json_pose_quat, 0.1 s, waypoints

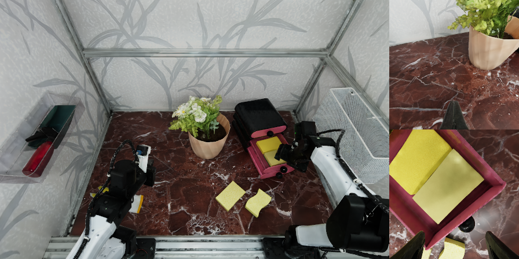R 302 -331 150, 32 -3 -95, -49 -86 -14, 74. L 264 224 208, 86 -28 -43, -30 -95 1, 0. Camera -131 57 882, 64 0 -77, 0 -100 0
{"right": {"position": [0.302, -0.331, 0.150], "rotation": [0.030, -0.950, 0.263, -0.162], "gripper": 0.074}, "left": {"position": [0.264, 0.224, 0.208], "rotation": [0.084, 0.837, -0.128, 0.525], "gripper": 0.000}}

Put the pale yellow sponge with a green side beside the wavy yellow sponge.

{"right": {"position": [0.336, -0.336, 0.149], "rotation": [0.024, -0.880, 0.465, -0.094], "gripper": 0.075}, "left": {"rotation": [0.083, 0.836, -0.128, 0.527]}}
